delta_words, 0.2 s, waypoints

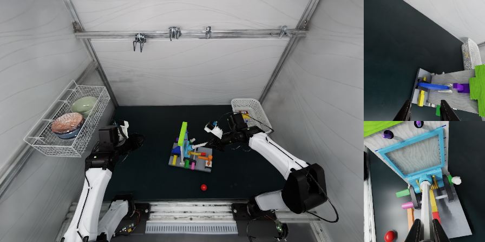R 131 671 409, -75 64 14, 37 24 90, 13. L -204 606 398, 40 57 72, 79 -61 4, 36. Camera 862, -1 76 65, 100 1 0

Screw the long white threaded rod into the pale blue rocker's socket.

R left 2 away 3 tipnear 25 cw 21 tipleft 5 close 4 L right 0 open 1
